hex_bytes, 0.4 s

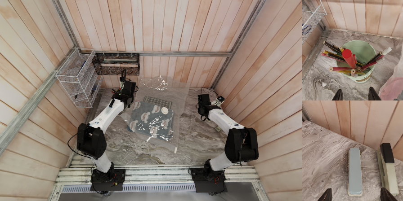R 457 717 503, 73 54 42, 50 0 -86, 59. L -188 633 586, -35 55 76, 93 12 34, 31. Camera 881, 1 78 63, 100 -1 0

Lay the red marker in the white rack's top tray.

8008008008008008005988BE7D792D7EA78474DA66
